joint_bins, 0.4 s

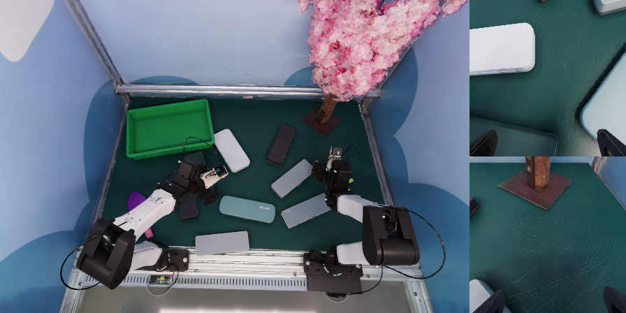R joints 3 85 25 27 12 0, 368 -330 69, 81 -20 -55, -17 -98 10, 92. L joints -25 74 35 -12 18 31, 268 122 86, 41 -52 -75, -86 -50 -12, 92. Camera -88 38 989, 46 1 -89, 3 -100 0

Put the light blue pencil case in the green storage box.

128 128 128 128 128 128 255 99 154 162 95 136 152 255
